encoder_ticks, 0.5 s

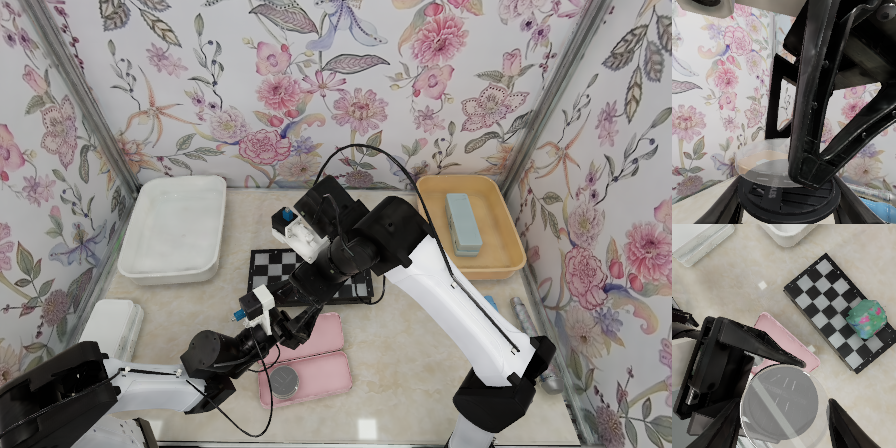R joints 50 100 126 -87 -3 -3, 231 -14 327, 27 40 -87, 81 -59 -2, 63. L joints -55 84 23 84 -2 -1, 228 -9 288, 56 -73 39, -80 -60 2, 60. Camera -128 -48 898, 64 -1 -77, 0 -100 1
2621,3184,3479,1057,2018,2015,63,1427,3003,2309,3007,2027,2037,60

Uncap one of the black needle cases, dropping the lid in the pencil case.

2522,3005,3042,1310,2013,1978,48,1683,2836,2165,2984,2245,1959,53
